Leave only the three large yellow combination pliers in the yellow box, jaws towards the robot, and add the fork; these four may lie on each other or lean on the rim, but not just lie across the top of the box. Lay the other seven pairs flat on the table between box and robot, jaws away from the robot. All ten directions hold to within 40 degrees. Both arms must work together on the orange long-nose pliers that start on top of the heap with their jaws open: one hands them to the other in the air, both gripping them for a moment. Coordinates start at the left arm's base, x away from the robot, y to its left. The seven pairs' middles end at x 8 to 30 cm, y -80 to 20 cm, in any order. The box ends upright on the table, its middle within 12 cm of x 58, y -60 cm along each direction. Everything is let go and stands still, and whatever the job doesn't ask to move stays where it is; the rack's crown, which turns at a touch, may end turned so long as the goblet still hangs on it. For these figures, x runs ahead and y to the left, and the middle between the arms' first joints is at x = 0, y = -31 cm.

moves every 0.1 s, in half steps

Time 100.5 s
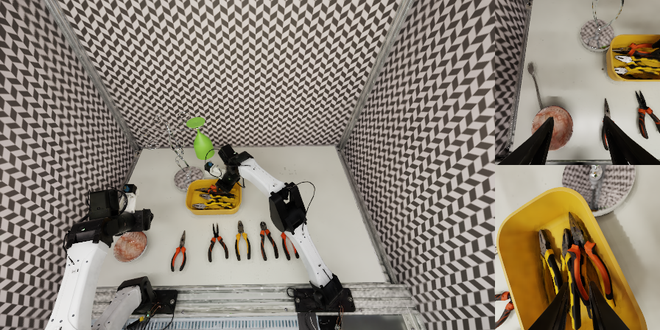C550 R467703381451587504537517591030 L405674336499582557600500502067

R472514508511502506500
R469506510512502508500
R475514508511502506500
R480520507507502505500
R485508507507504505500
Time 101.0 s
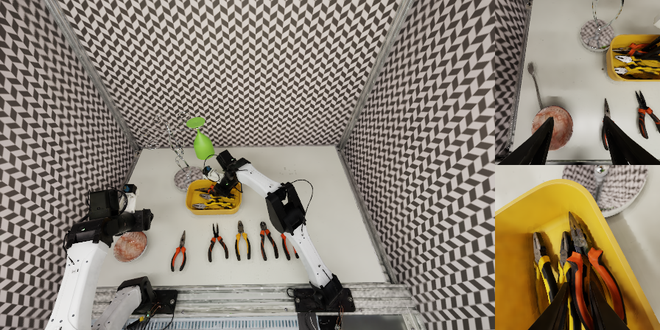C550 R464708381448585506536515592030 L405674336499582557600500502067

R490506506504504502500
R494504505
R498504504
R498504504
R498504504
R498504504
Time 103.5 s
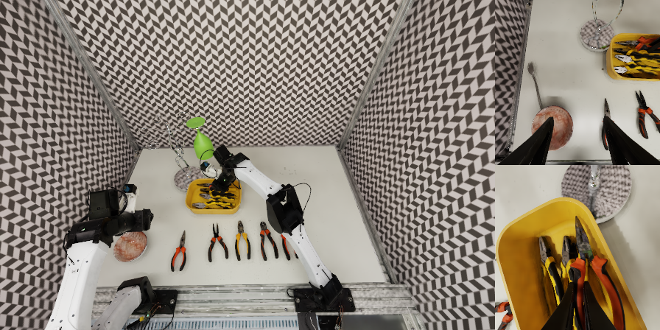C550 R463702382452587509540512591015 L405674336499582557600500502067

R500374497536528530490
R491346505552536542490
R477322520567542553490
R469312532576544561490
R479320534579548561490
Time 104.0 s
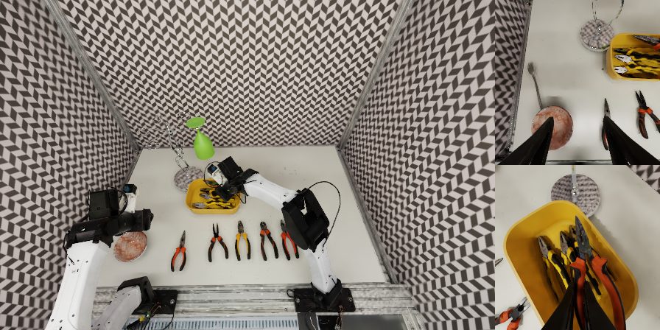C550 R470696376453582534558500581015 L405674336499582557600500502067

R495330531578550560490
R511338525576550561490
R521338521578550563490
R518338521572544559490
R512338524565536555490
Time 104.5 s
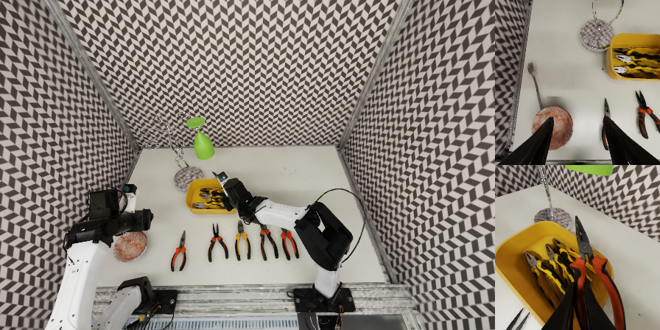C550 R477691373458557570579486560015 L405674336499582557600500502067

R497342527553524549490
R491354523541514541490
R489368520533506535490
R486382512526502530490
R487392509523500527490
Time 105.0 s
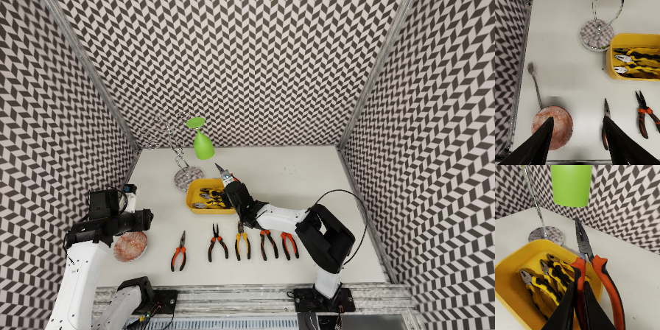C550 R478683375461542582586486549015 L405674336499582557600500502067

R487396506522498526490
R485406505520498523490
R485428505516498518490
R488462505509498511490
R491486505
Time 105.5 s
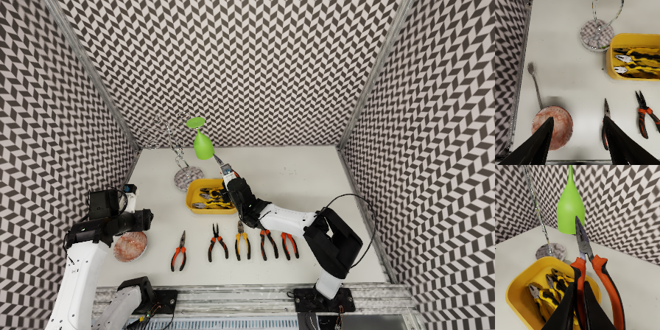C550 R477671376457530585587490548015 L405674336499582557600500502067

R494496505
R495500504
R497502503
R498508501
R498510501
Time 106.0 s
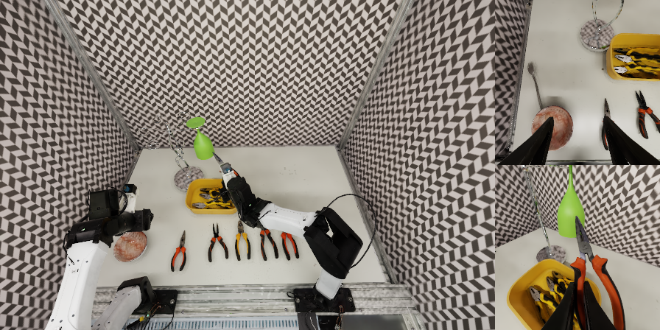C550 R476670376456528585587491548015 L405674336499582557600500502067

R498510501
R498510501
R498510501
R498510501
R498510501
R500508500
R500506500
R502504499
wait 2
R518508490496506498490
R533514480493510498490
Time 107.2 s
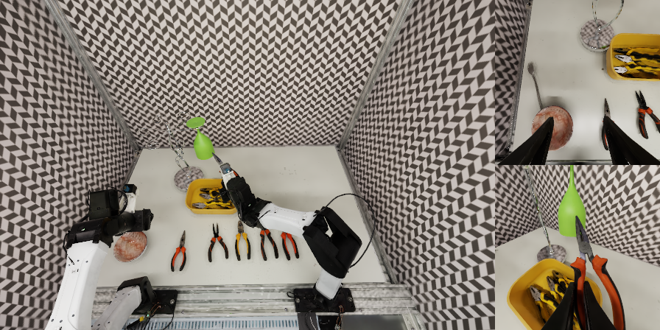C550 R476671376456529585587491548015 L405674336499582557600500502067

R568528460486520499490
R601536440480528499490
R632536421474538501490
R650534413473546502490
R661544409470552502490
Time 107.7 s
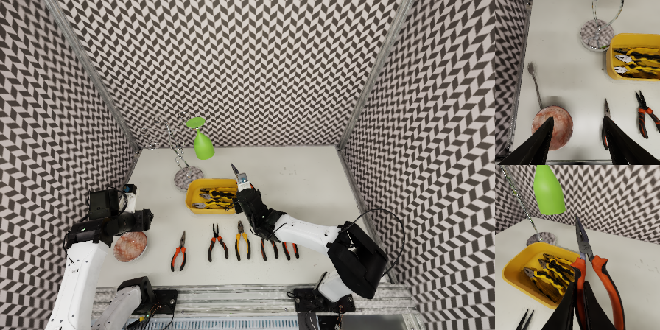C550 R494676364470540587594497534015 L405674336499582557600500502067

R669560405467554499490
R675574403462554496490
R678582400462556493490
R681582397461556491490
R684584395461556489490
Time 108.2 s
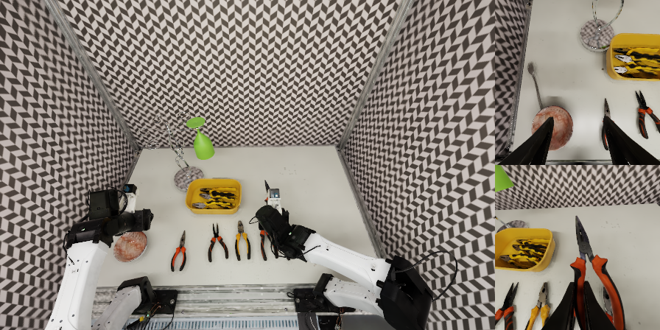C550 R521683347491556582600506507015 L405674336499582557600500502067

R688586391460556487490
R693588390459558486490
R682592393459556483490
R667596396456550482490
R623612416464534483490
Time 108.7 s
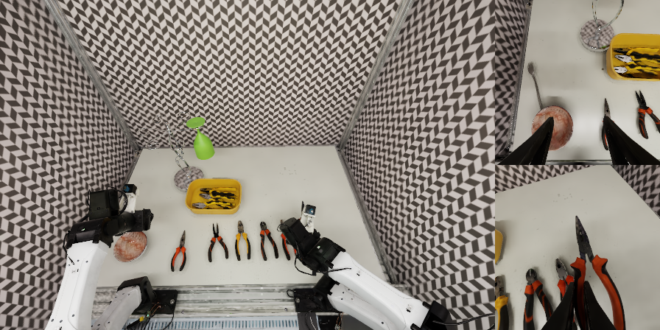C550 R550694332515570569596506473015 L405674336499582557600500502067

R585622433473518484490
R549616453480506486490
R529594472489504491490
R516566488498504494490
R515554493500502494490
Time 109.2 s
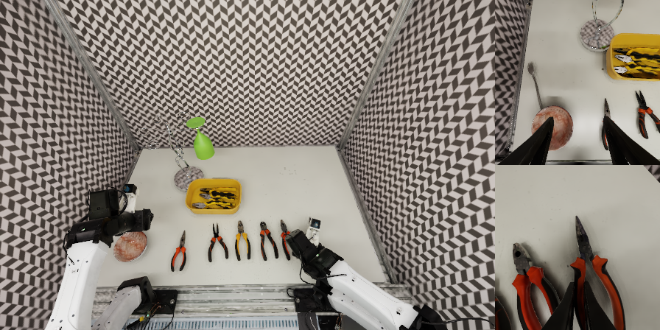C550 R556711326520576562595501469015 L405674336499582557600500502067

R515538493499502493490
R516526491499502493490
R519518489498504491490
R521518485497504490490
R524520482494502490514
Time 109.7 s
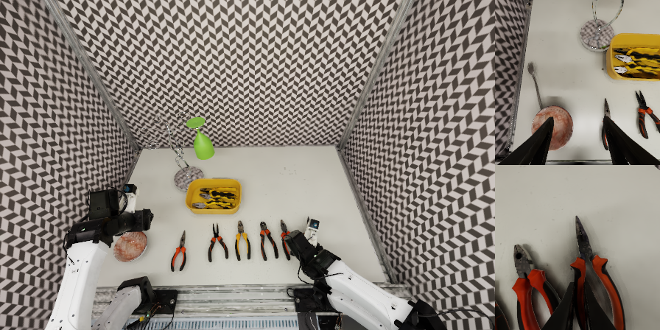C550 R555713327518575564595503469015 L405674336499582557600500502067

R526520481492504488514
R524516482494504490512
R520516483494502490500
R517512486493502492500
R512508487495500494500
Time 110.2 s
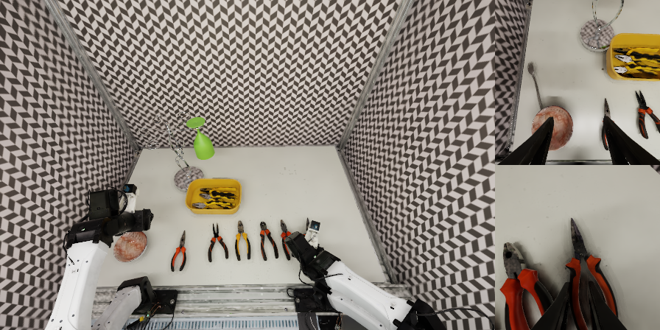C550 R557714326521574563595501468027 L405674336499582557600500502067

R511508488496500495500
R509508489496500495500
R503476495495498497500
R496442501495496497500
R461414525493476495500
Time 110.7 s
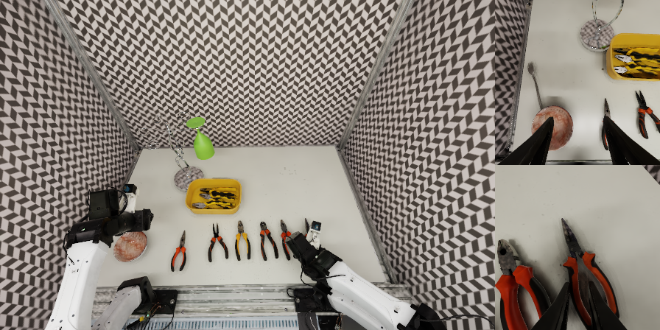C550 R558711325523576561595497469027 L405674336499582557600500502067

R428400551493458495500
R388412575488432495500
R362430587484414493500
R341438600482402494500
R329434610486396499500
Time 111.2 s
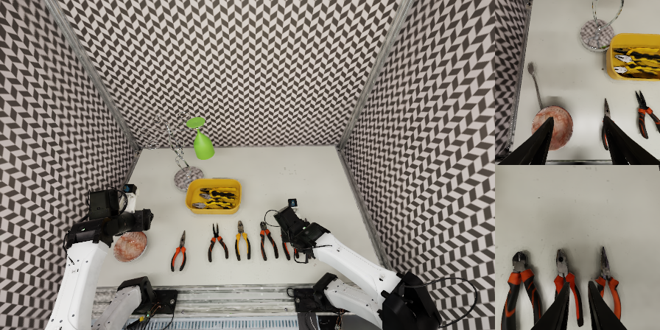C550 R543699336511582556599485502027 L405674336499582557600500502067

R321434614488392505500
R320436613490390506500
R320450607488388505500
R324462599487388503500
R330474591484388503500
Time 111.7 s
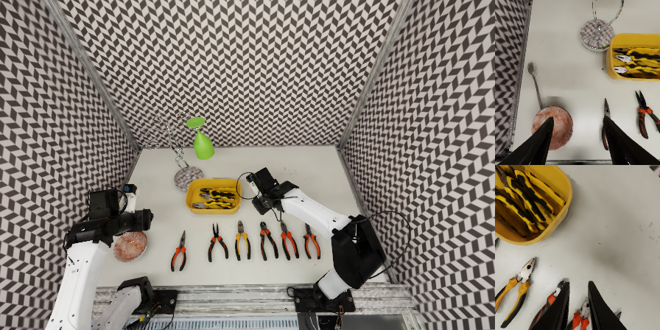C550 R511691362482590541575486565027 L405674336499582557600500502067

R336482585483390502500
R344490576480394501500
R353494566479396500500
R384498539480412501500
R412502515480426501500
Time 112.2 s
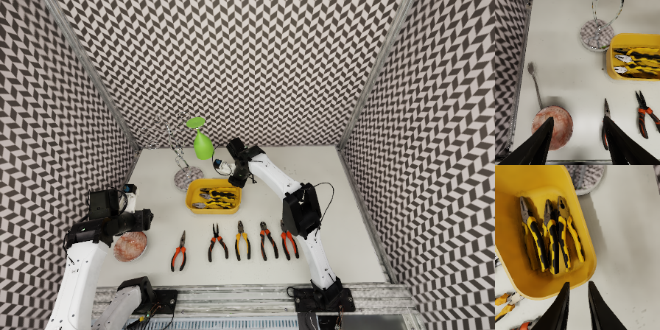C550 R484691384469593520529489595027 L405674336499582557600500502067

R453504482480450501500
R474500470483468504500
R487502461483480504500
R481498472489486509500
R474494485495490512500
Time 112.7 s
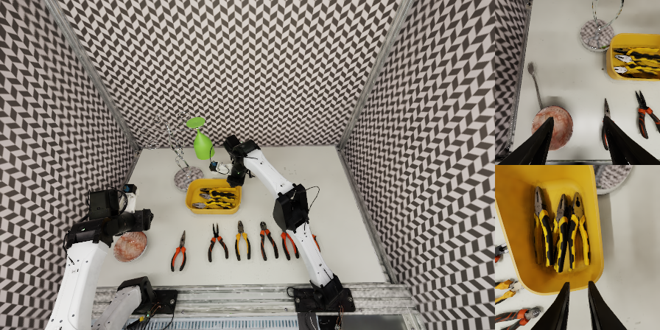C550 R482691382471595509515495599027 L405674336499582557600500502067

R472496489496490514500
R475496492496492511500
R478496495498494510500
R484498500500496506500
R492502499
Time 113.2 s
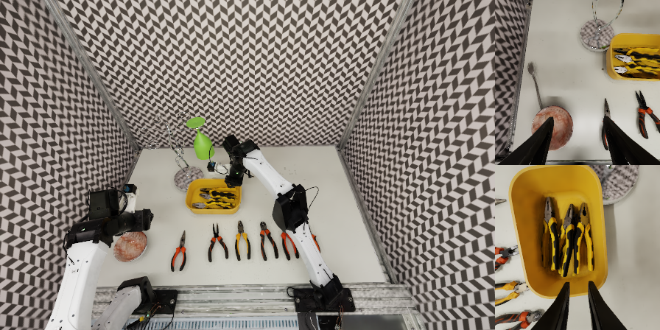C550 R479691381466594506511498599027 L405674336499582557600500502067

R497502503
hold
hold
hold
hold
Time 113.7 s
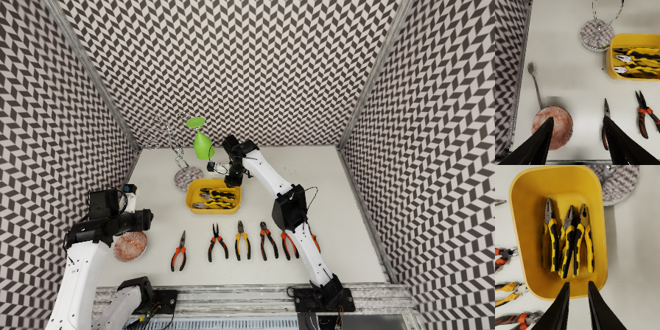C550 R479691381466594506511498599027 L405674336499582557600500502067

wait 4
R507520499500502494500
R509538498501502489500
R513558497501502483500
R511558498506500482500
R508552503507500486500
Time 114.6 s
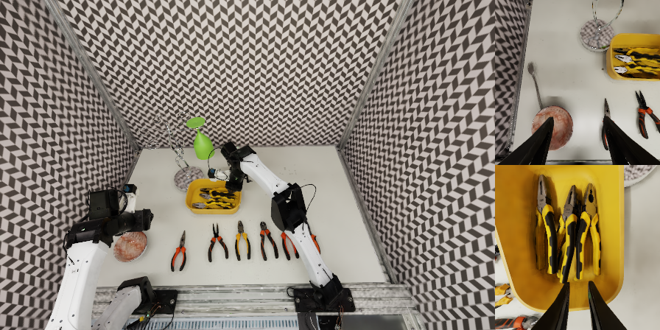C550 R480701379474596503511500599027 L405674336499582557600500502067

R505544509509500492500
R502534514510502497500
R499534514509502498500
R496528514508500501500
R495528512507500502500
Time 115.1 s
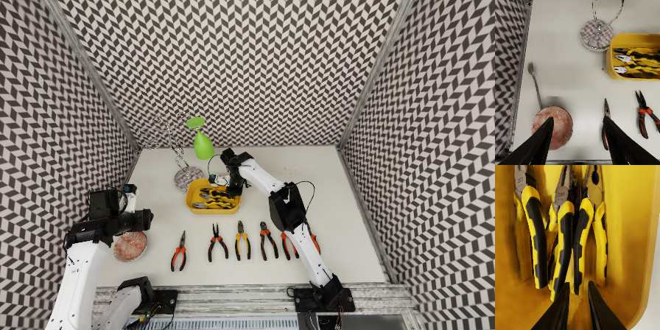C550 R481709380476597505511498599027 L405674336499582557600500502067

R498522507
R501514504
R505510503
R507508502
R507508499
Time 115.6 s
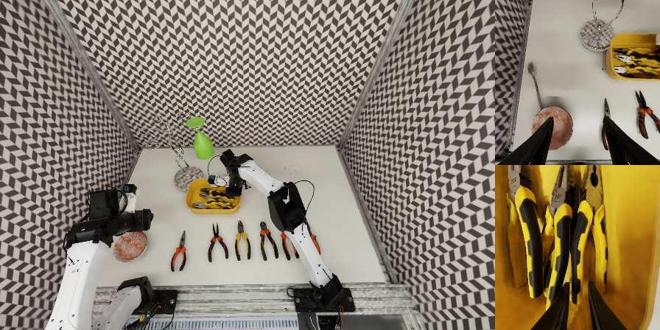C550 R480711381475597506510496599027 L405674336499582557600500502067

R507508499
R508506501
R510502497
R509502495
R509502495
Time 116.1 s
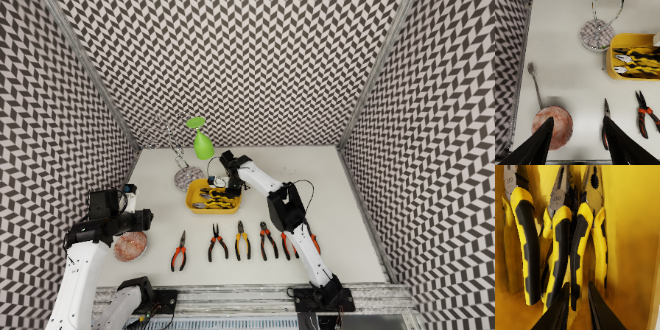C550 R479712381475596508509495599027 L405674336499582557600500502067

R509498495
R509498495
R509498495497502497472
R509498495497502497472
R506494498499502498488
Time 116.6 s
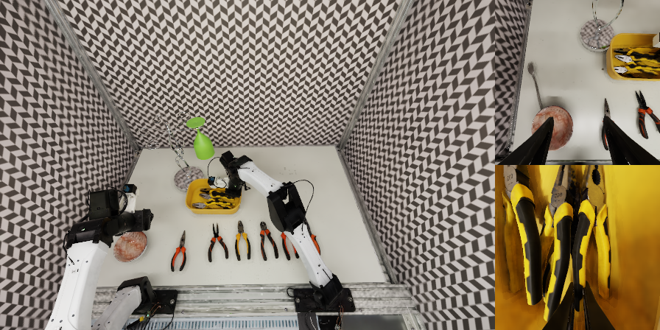C550 R479712381475597507510496599013 L405674336499582557600500502067

R504494499500500500487
R504494499500500500487
R498480504516500500490
R492464507530500501490
R489440512549498502490
R484416521565498505490
R477388528576494509490
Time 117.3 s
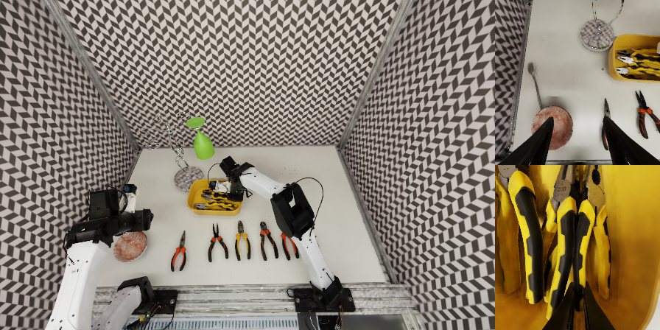C550 R483711378480596522509480598013 L405674336499582557600500502067

R467362539585492514490
R454362526571492512490
R442366513556492513490
R434386494533494508490
R435406474517496504490
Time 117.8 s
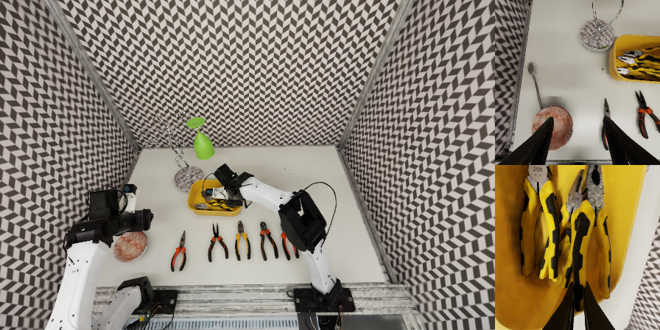C550 R483702372487591540499460592013 L405674336499582557600500502067

R443422462504500499490
R446430459499504498490
R452468475500506503490
R461510489502506506490
R469534503505506509490
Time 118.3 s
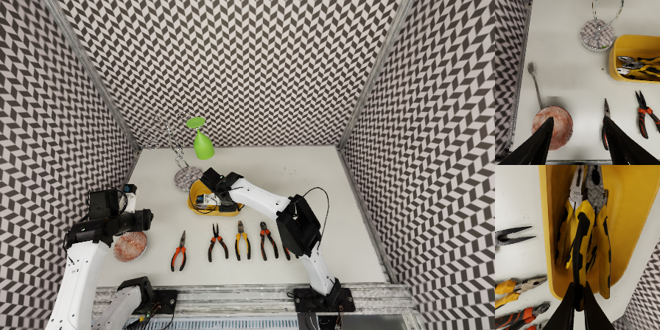C550 R479697362495594534494466594013 L405674336499582557600500502067

R468536515508506512490
R458526525513506518490
R452518530515504521490
R455514528513502518490
R460506524512500516490
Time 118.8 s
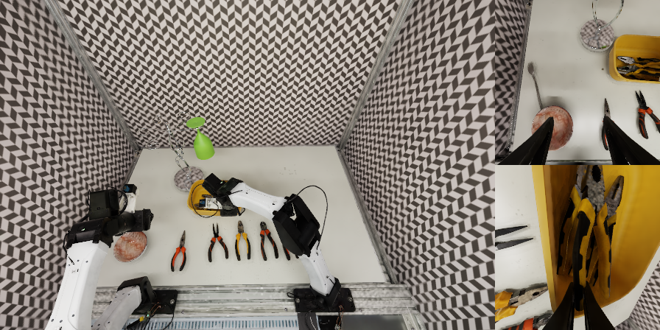C550 R480703362495594535497465594013 L405674336499582557600500502067

R462502520509500513490
R462502520509500513490
R463500518509500513490
R463500518509500513490
R466500519509500511490
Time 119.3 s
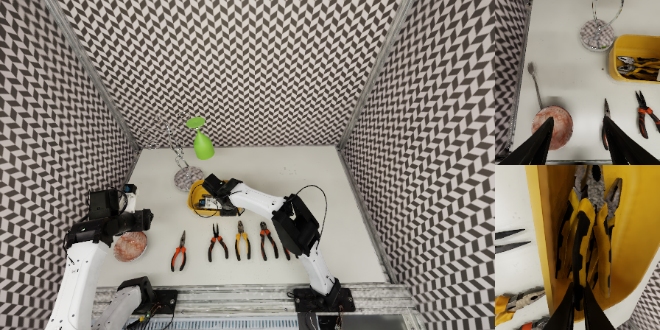C550 R479704363494593536497464593013 L405674336499582557600500502067

R469496516509500511490
R475492511507500508490
R481488508505500506490
R485486507505500506490
R490486506504500505490
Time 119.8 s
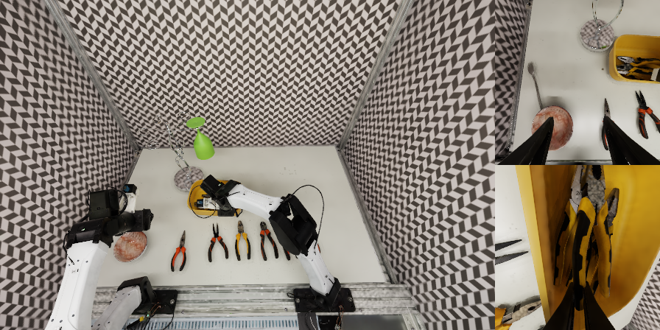C550 R476705363492592537498463593013 L405674336499582557600500502067

R492486507
R495486507
R495486507
R497488505
R500492503
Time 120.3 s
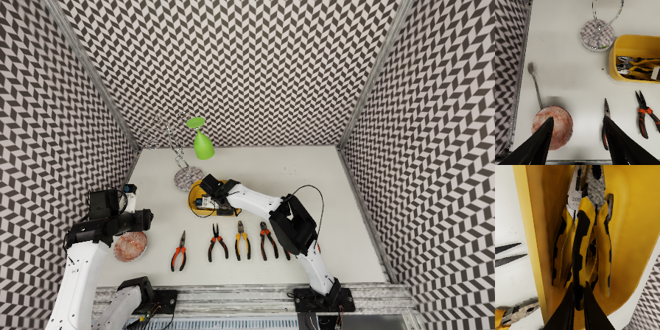C550 R475704364491592538498462592013 L405674336499582557600500502067

R501494502
R501496502
R501496502
R501496502
R503496500
R501496502
R501496502
R501496502
R506496495501504502490 L483508504497496500495
R511496488501506502490 L466518506492492499495
R514498485500508500490 L435532514485484497488
R518500482500506500490 L418540521480482496490
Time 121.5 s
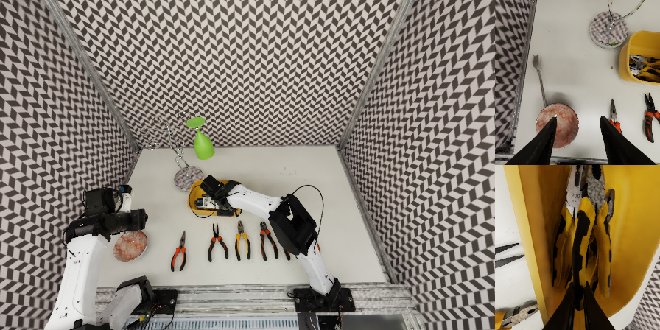C550 R476705364492592538501462592013 L397679336495586550599499511056

R513494484 L393546529478478493483
R512494487 L380542535479478494487
R509494489500502500514 L375548544479478494482
R509494489500502500511 L380550551479478497488
R509494489500500500509 L406556557487488500494
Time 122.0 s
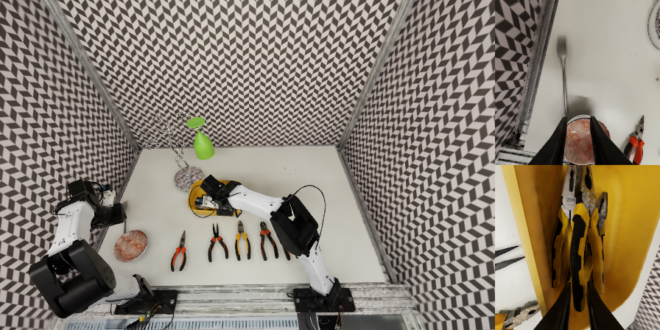C550 R475704364489591541504459591024 L374692342495595530595496531030

R514504483498498494500 L426558558495494504500
R519494470494498490500 L454546548
R518478463494498490500 L461532544505500506500
R520448465491500492500 L472512532505502506500
R519424473489502496500 L480500523505502506500
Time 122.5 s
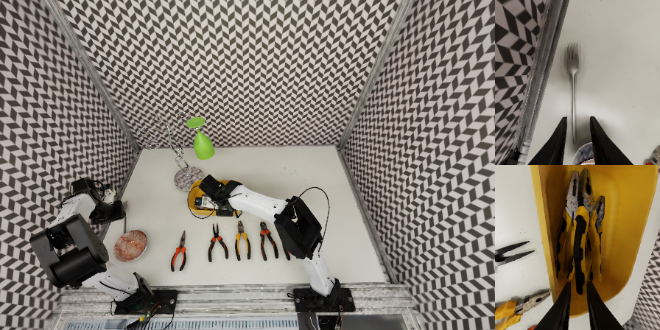C550 R475698362490591541504459591024 L367702349494596529595496532030

R526436515473508505500 L486494512
R536462548457512511500 L491494508
R549498569444514514500 L491496505
R556546571434512509500 L493496504
R543574532433502502500 L494496502
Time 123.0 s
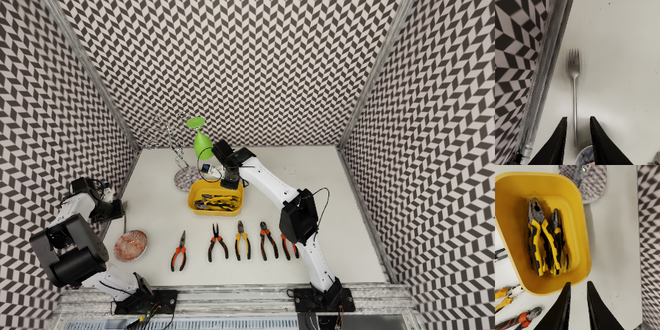C550 R481683381479593531522473594024 L366701351493595530595497532030

R527572501439496500500 L496500501
R511556467452490496500
R505544454463488497500
R509542452471490494500
R508542464476492494500
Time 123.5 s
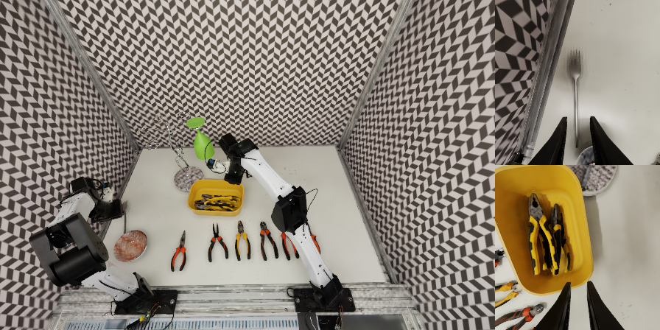C550 R482686383477596517522488597024 L365701351492595530595498531030

R508540469479494494500
R506540474481494493500
R506536479484494493500
R504532486488496495500
R502518496493498498500
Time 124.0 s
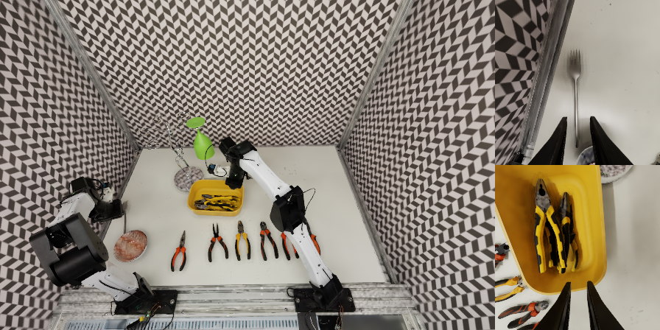C550 R483691379480598508519496598024 L365701351492595530595498531030

hold
R498494501
R497496503
R498498504
R498498504
R498498504
R498498504
R498498504
R498498504
R498498504
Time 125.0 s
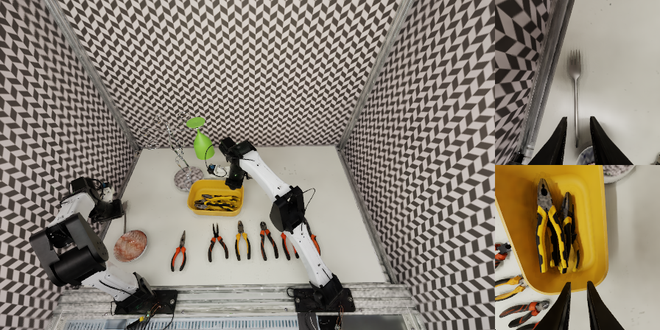C550 R483691378479598507519497598024 L365701351492595530595498531030

hold
hold
hold
hold
hold
hold
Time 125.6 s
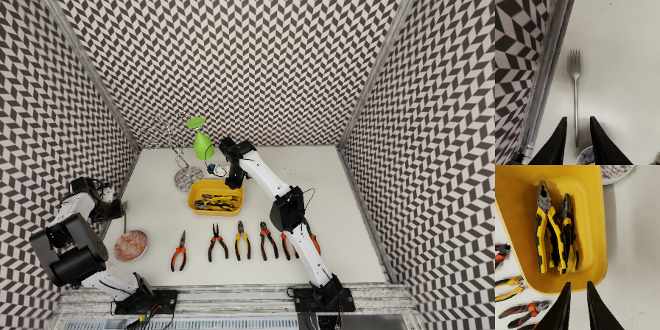C550 R483691379479597507519497598024 L365701351492595530595498531030

hold
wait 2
R497520503501494502500 L497518503500498503500
R493540504500486503500 L494534505
R490562503498480504500 L492550507500498506500
R484558506502474509500 L495562504
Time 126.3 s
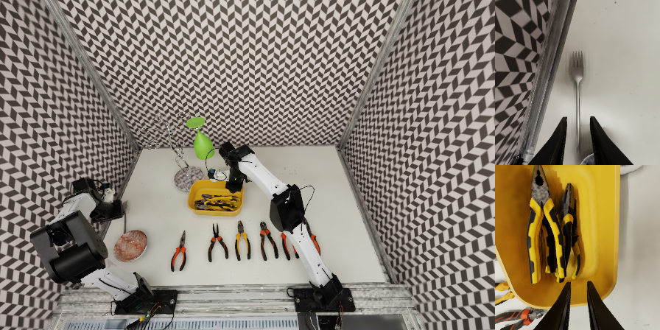C550 R482698379480598505515498599024 L364703352491595530595499532030

R482554510503476510500 L497562503
R484548512503480510500 L498556507
R485542513503486510500 L499548508
R488548508501490507500 L501546507
R493556501498494504500 L501534504
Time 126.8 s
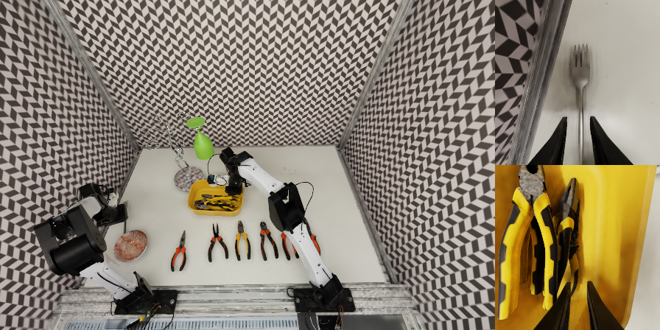C550 R479709381475597504504496600024 L363714352490595529595500532030

R494556500 L503524503
R496540498 L504514499
R496524498 L506512498
R499518498 L509514495
R502518499 L509514495
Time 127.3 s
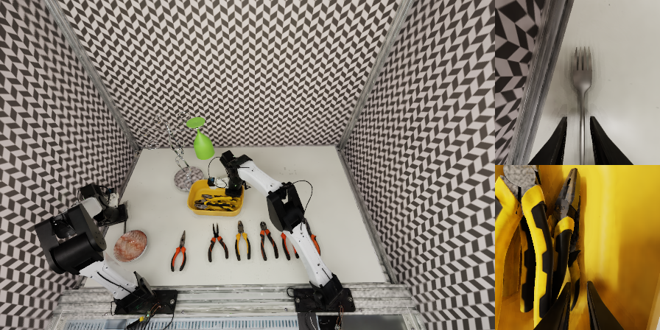C550 R479713381474596504503497600024 L362715353489595530595501532030

R502518499 L509512495
R503516497 L506506498
R505512496 L503502500
R505510496
R506510498
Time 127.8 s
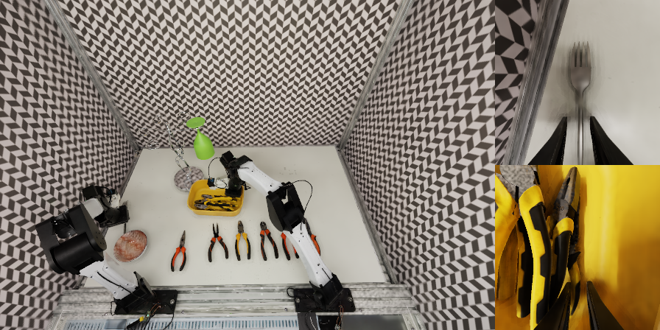C550 R478713381473596504503497600024 L363716352489595530595500533030

R506510498
R506506492497500497507
R505500488497500497507
R506504489497500497506
R508508491
R508510491
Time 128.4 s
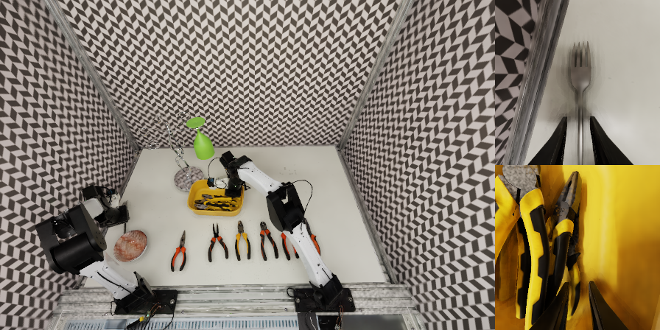C550 R478713381473596504503496600029 L363716352489595530595500533030

R509512489
R509512489
R508512491
R509512489
R509512489
R509512489
R509512489
R509512489
R509512489
R509512492496500495470 L500500500498500501470
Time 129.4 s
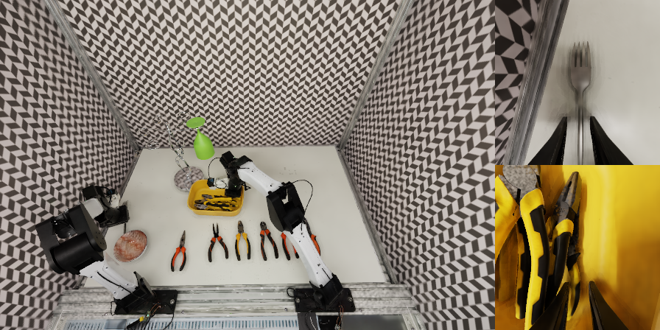C550 R478714381473596504502496600021 L363716352489595530595500533021

R509510495496500495470 L500500500498500501470
R502500509507500496487 L502494514498508501490
R496494520517498496487 L502486530500516500494
R494488529531492497487 L502482551500524500494
R491482542544488496490 L501480568500530500494
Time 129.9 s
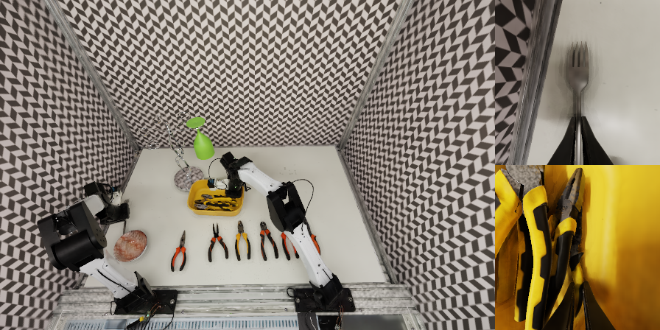C550 R478714381472596506500493600014 L363715356491595528596502527007

R489476552553484497490 L501458562503526500494
R487470559558484497490 L502436551504522499494
R486462560551488498490 L503408531503514497494
R484452564547492499490 L502390524503510497494
R484432561538498501490 L530390511500506497494
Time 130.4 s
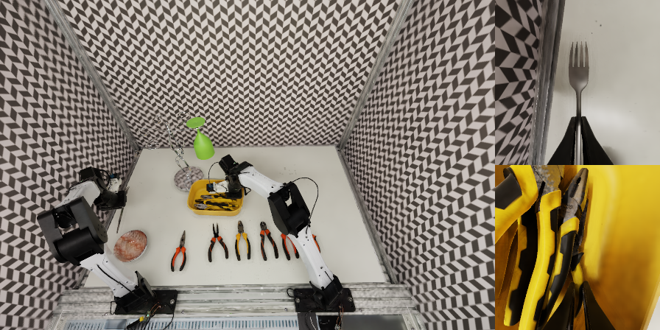C550 R477713382473594518488478597013 L362703365493595530598502518007

R486410557532502504490 L559394502
R486378554531504505490 L603412488
R484350548526504509490 L626424484
R483330538517512525490 L624444478510520502494
R485324526507520542490 L611464470515538503494
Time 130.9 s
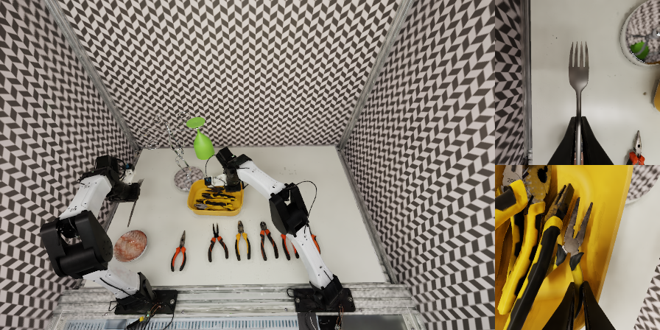C550 R477702388475593526488470595014 L385690363497595531600501506007

R494338508491528557490 L600476469520554504494
R505346490479534565490 L597474480526566506494
R511336482478538572490 L605470494532576507494
R516334476479538576490 L611468497535580507494
R524348469478538579490 L612468496536582506494
